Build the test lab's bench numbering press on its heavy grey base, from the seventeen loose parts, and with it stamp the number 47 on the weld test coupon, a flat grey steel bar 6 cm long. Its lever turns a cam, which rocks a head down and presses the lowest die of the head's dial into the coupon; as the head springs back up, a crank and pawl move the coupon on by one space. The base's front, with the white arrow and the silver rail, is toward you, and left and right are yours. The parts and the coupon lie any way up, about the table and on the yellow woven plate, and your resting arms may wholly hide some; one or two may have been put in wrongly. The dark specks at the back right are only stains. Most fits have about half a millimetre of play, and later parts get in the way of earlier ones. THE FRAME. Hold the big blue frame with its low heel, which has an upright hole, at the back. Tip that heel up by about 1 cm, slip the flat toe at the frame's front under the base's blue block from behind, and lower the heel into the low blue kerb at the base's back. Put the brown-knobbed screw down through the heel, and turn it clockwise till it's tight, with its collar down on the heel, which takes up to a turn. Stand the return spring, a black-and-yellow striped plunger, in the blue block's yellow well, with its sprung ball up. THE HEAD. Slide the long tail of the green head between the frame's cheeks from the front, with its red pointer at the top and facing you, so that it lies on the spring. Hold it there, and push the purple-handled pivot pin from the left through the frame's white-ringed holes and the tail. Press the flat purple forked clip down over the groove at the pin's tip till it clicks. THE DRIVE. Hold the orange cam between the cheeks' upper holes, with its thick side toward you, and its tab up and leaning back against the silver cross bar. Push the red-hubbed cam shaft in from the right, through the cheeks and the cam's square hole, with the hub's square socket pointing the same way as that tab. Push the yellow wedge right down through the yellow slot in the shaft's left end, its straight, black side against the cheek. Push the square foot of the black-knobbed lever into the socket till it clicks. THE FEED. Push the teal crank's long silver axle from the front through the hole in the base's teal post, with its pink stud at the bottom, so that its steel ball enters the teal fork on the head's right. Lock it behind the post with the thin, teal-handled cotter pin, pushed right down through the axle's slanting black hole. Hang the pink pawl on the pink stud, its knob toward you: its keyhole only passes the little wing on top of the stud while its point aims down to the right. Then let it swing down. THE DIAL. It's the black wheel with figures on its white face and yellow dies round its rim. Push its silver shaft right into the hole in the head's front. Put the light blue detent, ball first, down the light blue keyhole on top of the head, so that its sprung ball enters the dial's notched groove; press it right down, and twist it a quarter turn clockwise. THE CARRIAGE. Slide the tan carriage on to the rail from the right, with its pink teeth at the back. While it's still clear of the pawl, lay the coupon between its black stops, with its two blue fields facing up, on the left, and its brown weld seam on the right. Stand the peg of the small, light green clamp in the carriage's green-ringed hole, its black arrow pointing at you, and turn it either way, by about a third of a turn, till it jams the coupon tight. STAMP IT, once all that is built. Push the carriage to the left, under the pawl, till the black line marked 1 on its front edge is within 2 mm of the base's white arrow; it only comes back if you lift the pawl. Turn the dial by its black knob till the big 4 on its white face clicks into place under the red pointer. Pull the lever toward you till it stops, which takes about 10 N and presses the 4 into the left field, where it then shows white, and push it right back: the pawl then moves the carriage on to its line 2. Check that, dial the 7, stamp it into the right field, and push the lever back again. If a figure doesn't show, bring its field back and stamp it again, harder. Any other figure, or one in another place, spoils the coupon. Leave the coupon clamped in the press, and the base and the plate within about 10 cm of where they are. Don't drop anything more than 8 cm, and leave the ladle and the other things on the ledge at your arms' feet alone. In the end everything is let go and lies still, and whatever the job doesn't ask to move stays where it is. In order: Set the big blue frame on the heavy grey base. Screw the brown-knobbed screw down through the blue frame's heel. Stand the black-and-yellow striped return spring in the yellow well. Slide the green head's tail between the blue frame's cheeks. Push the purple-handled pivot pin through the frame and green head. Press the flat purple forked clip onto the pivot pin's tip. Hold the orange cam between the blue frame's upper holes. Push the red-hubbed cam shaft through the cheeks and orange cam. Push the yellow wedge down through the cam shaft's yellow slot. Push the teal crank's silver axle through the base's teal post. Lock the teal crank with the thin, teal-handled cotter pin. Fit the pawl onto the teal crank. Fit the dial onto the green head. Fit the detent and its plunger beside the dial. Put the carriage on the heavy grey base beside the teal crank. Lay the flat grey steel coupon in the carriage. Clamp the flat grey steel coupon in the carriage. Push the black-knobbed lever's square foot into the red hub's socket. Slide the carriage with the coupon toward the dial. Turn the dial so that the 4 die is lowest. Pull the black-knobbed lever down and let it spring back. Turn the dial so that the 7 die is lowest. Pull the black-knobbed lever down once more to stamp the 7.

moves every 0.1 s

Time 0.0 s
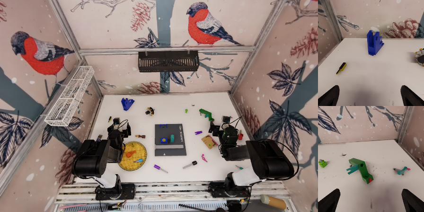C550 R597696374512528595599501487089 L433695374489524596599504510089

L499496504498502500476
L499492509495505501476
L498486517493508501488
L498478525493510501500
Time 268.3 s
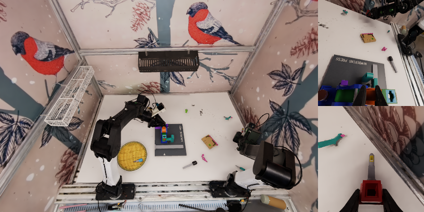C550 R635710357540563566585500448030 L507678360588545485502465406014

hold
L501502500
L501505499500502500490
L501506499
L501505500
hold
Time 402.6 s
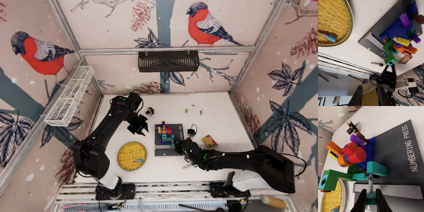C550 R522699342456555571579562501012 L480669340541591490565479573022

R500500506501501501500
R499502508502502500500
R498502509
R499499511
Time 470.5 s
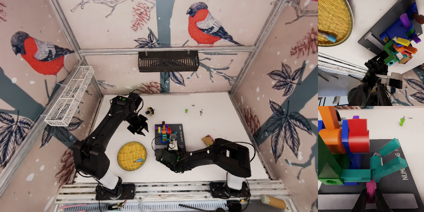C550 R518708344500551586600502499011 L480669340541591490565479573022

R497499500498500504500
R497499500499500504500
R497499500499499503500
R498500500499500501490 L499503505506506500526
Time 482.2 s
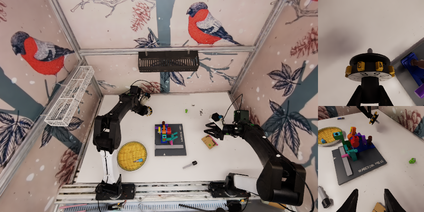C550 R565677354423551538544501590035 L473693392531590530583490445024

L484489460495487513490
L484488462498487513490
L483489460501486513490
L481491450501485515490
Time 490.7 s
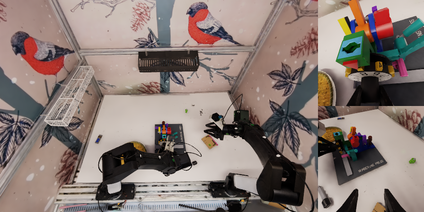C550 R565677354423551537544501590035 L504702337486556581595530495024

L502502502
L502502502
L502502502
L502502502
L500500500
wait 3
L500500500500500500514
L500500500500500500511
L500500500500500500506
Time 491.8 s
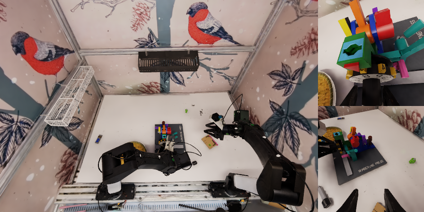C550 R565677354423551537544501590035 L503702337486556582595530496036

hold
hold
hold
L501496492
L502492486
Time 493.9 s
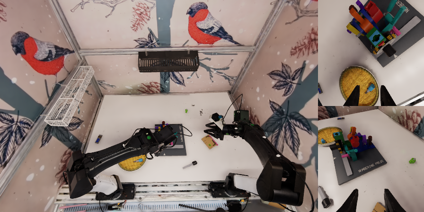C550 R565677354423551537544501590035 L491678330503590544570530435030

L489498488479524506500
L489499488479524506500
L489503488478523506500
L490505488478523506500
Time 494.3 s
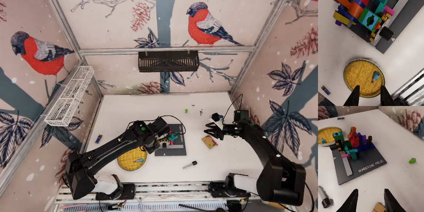C550 R565677354423551537544501590035 L485677329503596528556522420030

L490511488478523506500
L490515488477523506500
L490517489477523506500
L491518490478523505500
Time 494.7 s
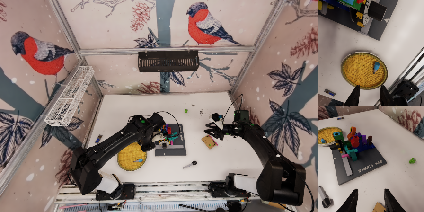C550 R565677354423551537544501590035 L479682328498600507536507407030

L491520490478523505500
L491521491478522505500
L491525490477521505500
L491528490477521505500
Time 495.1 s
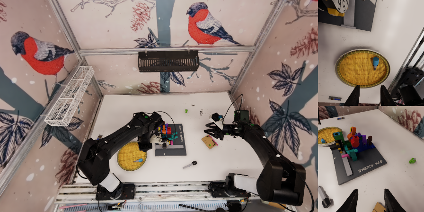C550 R565677354423551537544501590035 L475689327490599490517492402030

L492529490478520505500
L492528489479518505500
L493523488481513504500
L494520488483510503500
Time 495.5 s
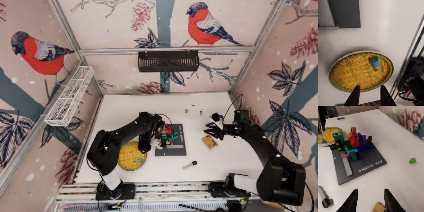C550 R565677354423551537544501590035 L473697327483596479502479402030

L495517489485508503500
L496516489486507503500
L497514489487505503500
L497513490488504503500
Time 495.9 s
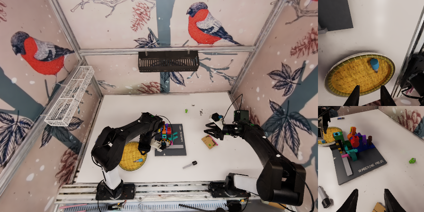C550 R565677354423551537544501590035 L472700326479594473495472404030

L497512490489504503500
L497513490489504503500
L496513491489504503500
L497511491491502503500
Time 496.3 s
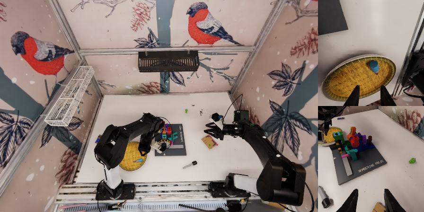C550 R565677354423551537544501590035 L472703326476592470491467406030

L497508492492501502500
L497506492493500502500
L497505492493500502500
L497505492493499502500
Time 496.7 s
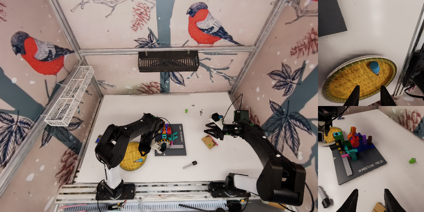C550 R565677354423551537544501590035 L472703326476592470490467406030

L497505492493499502500
L497504492494499502500
L498501492495499501500
L499499493496499501500
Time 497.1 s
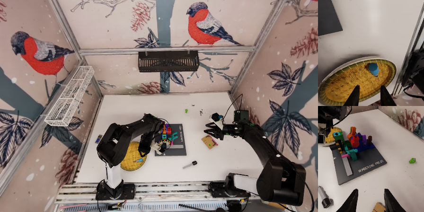C550 R565677354423551537544501590035 L471705325475591466491463407030

L500498495497500501500
L500498497
L501499499
L501498500
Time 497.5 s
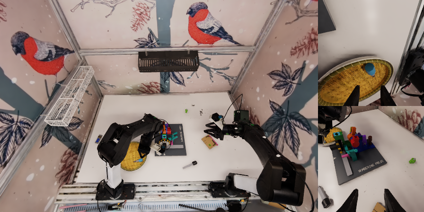C550 R565677354423551537544501590035 L471705324474590464492461408030

L502499501
L502499502
L502499502
L501499502
L501500502
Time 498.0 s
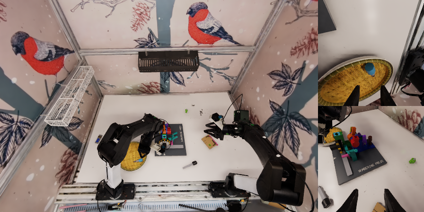C550 R565677354423551537544501590035 L471705324474590464492461409030

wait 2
L500491500503494496500
L499482499505489492500
L499478498507485488500
L497477497509482486500
L498488495508481486500
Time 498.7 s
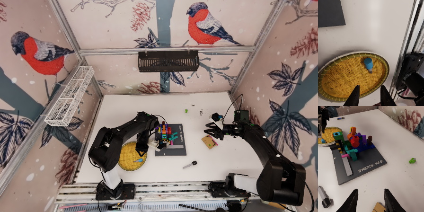C550 R565677354423551537544501590035 L470699324488594467500467406030

L501498496508480486500
L504506499508483487500
L506509503508486488500
L508509506508489489500
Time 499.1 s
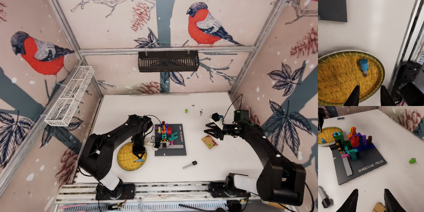C550 R565677354423551537544501590035 L469700321501595469511469405030

L508510508508490490500
L507509508509491490500
L506506507508493492500
L506502508507495494500
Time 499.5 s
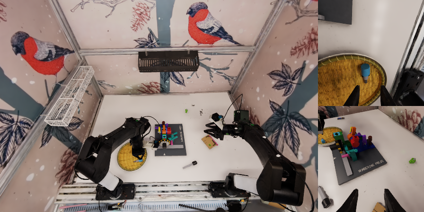C550 R565677354423551537544501590035 L469703321507596472515471405030

L506500508506496495500
L505500507505497496500
L504500506505497496500
L504500505505497496500
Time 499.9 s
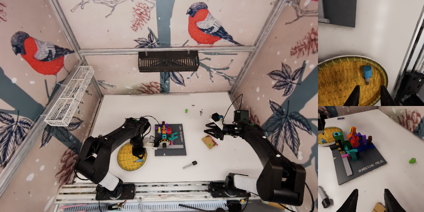C550 R565677354423551537544501590035 L470703322509596474516473405030

L503499504504497497500
L502499503503498498500
L502500502
hold
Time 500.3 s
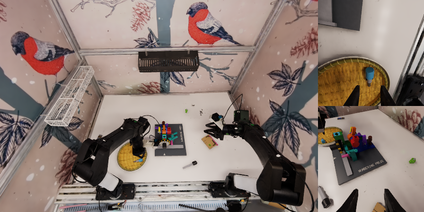C550 R565677354423551537544501590035 L471703323512597478518476405030

hold
hold
hold
L500492499497506504500
L500485500495510508500
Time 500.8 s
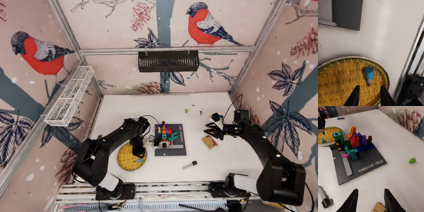C550 R565677354423551537544501590035 L471702323512597477517475405030

L500484501493515512500
L498490500492518515500
L493501495490520518500
L491507495490521519500
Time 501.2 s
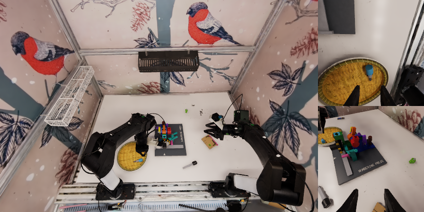C550 R565677354423551537544501590035 L473699324501596472508472404030

L491510497492518516500
L491510499494514513500
L491508500495511511500
L492507501496510510500
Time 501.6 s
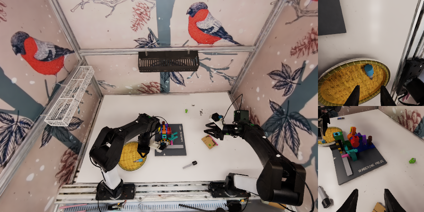C550 R565677354423551537544501590035 L473702324487593467498466406030

L494507501496510509500
L494508500495510509500
L495505500496509507500
L494503500497507506500
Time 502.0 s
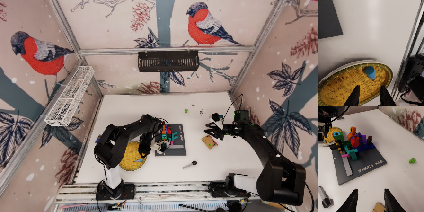C550 R565677354423551537544501590035 L473705324481592466495464407030

L494500500498506505500
L494499500498505505500
L495500500498505505500
L495499500498505505500
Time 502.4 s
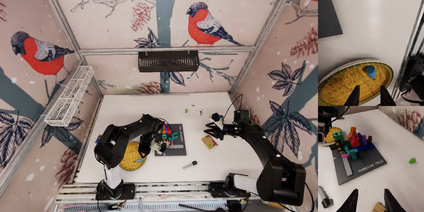C550 R565677354423551537544501590035 L472705324480592466493464407030

L495500499497504504500
L496500499497502503500
L497499499
L498499499
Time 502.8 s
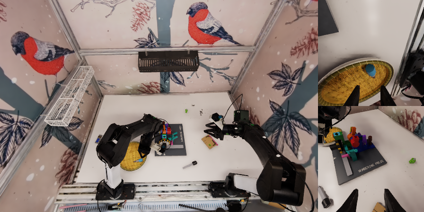C550 R565677354423551537544501590035 L471705324476590465492462408030

hold
hold
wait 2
L500506498503499501500
L499511495506499502500
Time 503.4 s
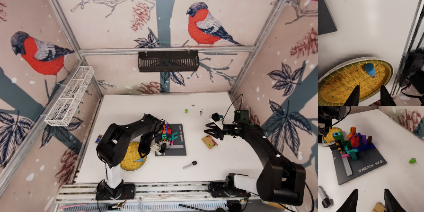C550 R565677354423551537544501590035 L471705323475590465492462408030

L497516494509498503500
L498518494512497502500
L502511501512497500500
L503509505511497498500
